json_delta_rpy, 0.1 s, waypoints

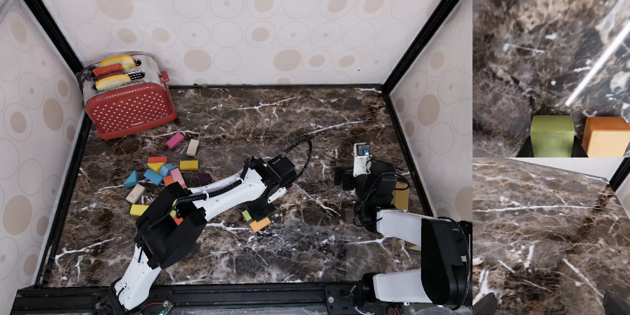R 376 -343 63, 86 -12 -49, -3 -98 19, 93. L 248 -26 19, 0 1 -100, -86 -51 0, 29. Camera -13 44 836, 48 -2 -88, -2 -100 1

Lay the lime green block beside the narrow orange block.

{"left": {"position": {"x": 1.4, "y": -0.5, "z": 3.2}, "rotation": {"roll": -0.1, "pitch": 0.1, "yaw": 0.0}, "grip": 0.39}}
